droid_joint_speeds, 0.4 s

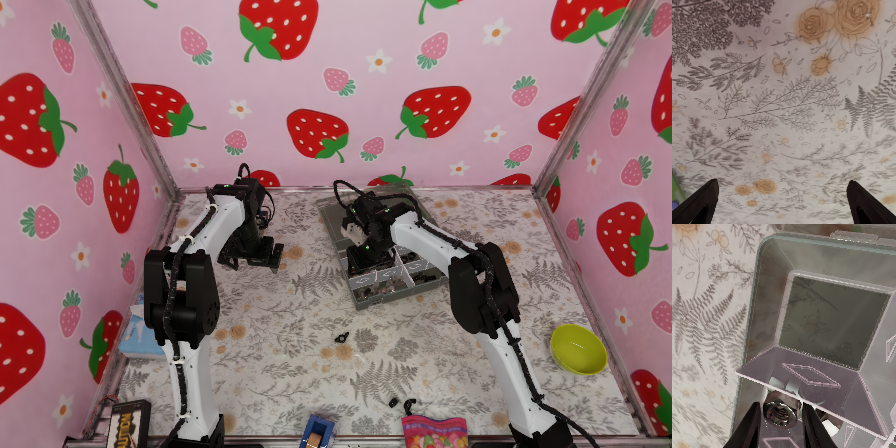R joints 32 139 118 -55 -15 5, 428 8 45, 6 35 -93, 48 -83 -28, 32. L joints -7 121 103 -73 -1 0, 402 256 102, 0 0 -100, -12 -99 0, 96. Camera -124 46 900, 64 1 -77, 0 -100 -2

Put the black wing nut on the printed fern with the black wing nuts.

[-0.02, -0.05, 0.03, -0.09, -0.01, -0.03, 0.60, 0.00, 0.00, 0.00, 0.00, 0.00, 0.00, 0.00]
